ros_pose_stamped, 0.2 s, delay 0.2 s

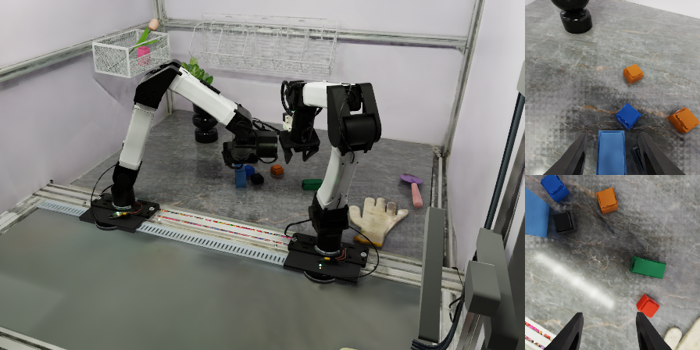R 223 -151 133, 28 19 -94, 57 -82 1, 52. L 257 41 91, 73 35 -58, 43 -90 1, 52. Camera -901 -447 735, 82 29 -49, 33 -94 0
right_pose: {position: {x: 0.2231, y: -0.1508, z: 0.1326}, orientation: {x: -0.939, y: -0.296, z: -0.166, w: 0.049}}
right_gripper: {position: 0.0517}
left_pose: {position: {x: 0.2573, y: 0.0407, z: 0.0907}, orientation: {x: -0.867, y: -0.199, z: -0.446, w: 0.097}}
left_gripper: {position: 0.0521}

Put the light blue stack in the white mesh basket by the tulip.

right_pose: {position: {x: 0.2228, y: -0.1509, z: 0.1325}, orientation: {x: -0.939, y: -0.296, z: -0.166, w: 0.049}}
right_gripper: {position: 0.0522}
left_pose: {position: {x: 0.2583, y: 0.0418, z: 0.0826}, orientation: {x: -0.868, y: -0.197, z: -0.444, w: 0.099}}
left_gripper: {position: 0.0527}
